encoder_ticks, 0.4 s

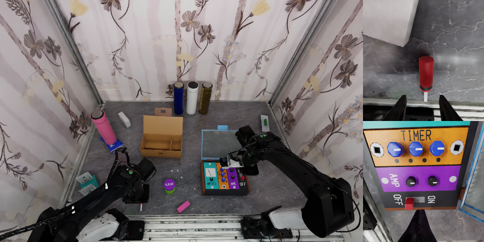R joints 19 80 60 -70 -1 -68, 213 -227 115, 0 1 -100, 100 -4 0, 2. L joints -32 62 34 -63 1 -36, 112 231 48, -2 1 -100, 4 -100 -1, 45. Camera -116 62 882, 62 -2 -78, -1 -100 1
2265,2956,2734,1255,2042,1271,2,1679,2751,2432,1327,2064,1634,45

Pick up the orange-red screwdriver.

2265,2956,2734,1255,2042,1271,3,1676,2776,2393,1405,2061,1629,44
